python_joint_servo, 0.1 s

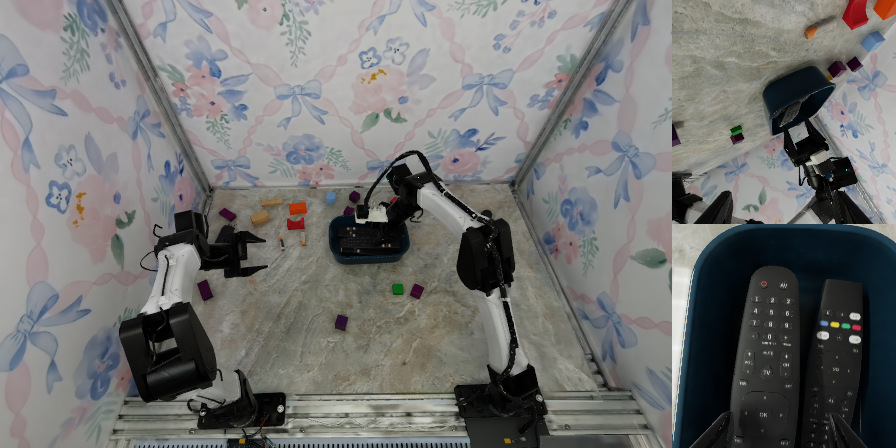R joints 21 136 123 -65 -29 -69, 444 -53 85, -1 52 -85, 100 4 1, 53. L joints 16 87 66 -53 51 -74, 332 264 177, 38 -70 -60, 87 6 48, 62. Camera -118 68 882, 61 0 -80, -3 -100 -2
right.servo_j([0.361, 2.368, 2.149, -1.141, -0.511, -1.212])
right.gripper.move(0.053)
left.servo_j([0.285, 1.512, 1.153, -0.922, 0.892, -1.296])
left.gripper.move(0.062)

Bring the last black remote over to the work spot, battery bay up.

right.servo_j([0.345, 2.404, 2.286, -1.274, -0.530, -1.225])
right.gripper.move(0.052)
